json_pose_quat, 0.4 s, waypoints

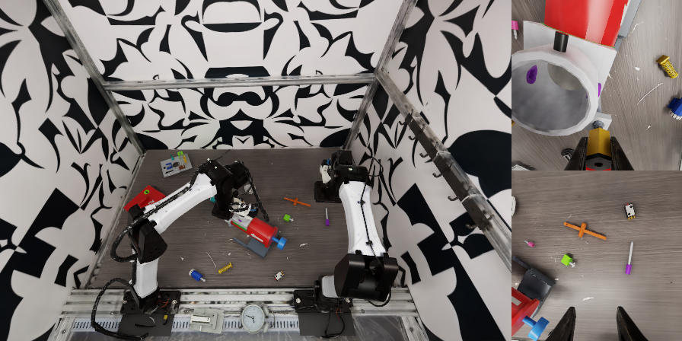R 301 -314 216, 33 9 -94, 0 -100 -10, 36. L 258 33 165, 0 3 -100, -96 27 1, 19. Camera -133 -87 921, 62 1 -78, 0 -100 -2
{"right": {"position": [0.301, -0.314, 0.216], "rotation": [0.047, -0.985, 0.009, -0.166], "gripper": 0.036}, "left": {"position": [0.258, 0.033, 0.165], "rotation": [0.007, -0.604, 0.797, 0.011], "gripper": 0.019}}

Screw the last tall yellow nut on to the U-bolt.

{"right": {"gripper": 0.035}, "left": {"position": [0.258, 0.032, 0.159], "rotation": [0.004, -0.215, 0.977, 0.012], "gripper": 0.016}}
